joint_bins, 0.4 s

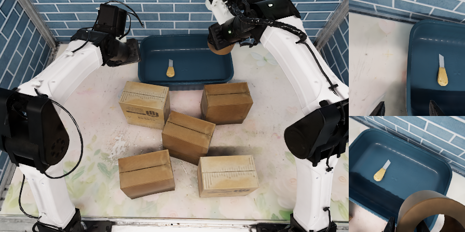R joints 21 128 136 -57 -6 -8, 534 -92 233, 57 33 -76, 50 -86 0, 23. L joints -14 119 105 -38 -4 -22, 539 183 154, 62 -9 -78, 9 -98 18, 49. Camera -2 10 715, 48 3 -88, 2 -100 -2

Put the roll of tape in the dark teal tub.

142 166 160 119 133 135 0 128 128 128 128 128 128 139
